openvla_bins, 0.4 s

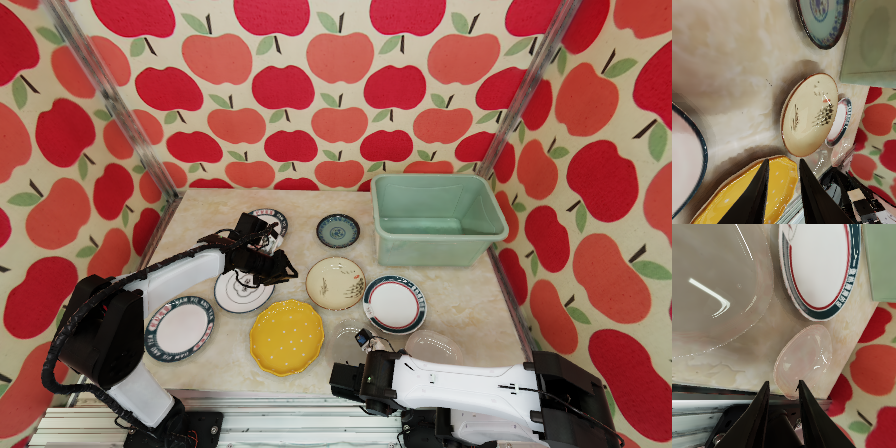R 154 332 664, 37 21 91, 67 -74 -11, 31. L -125 143 793, 58 39 71, 80 -41 -43, 31. Camera 793, 0 -63 -77

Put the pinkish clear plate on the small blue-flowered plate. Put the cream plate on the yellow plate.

126 138 127 123 134 128 82 138 132 129 122 128 127 81
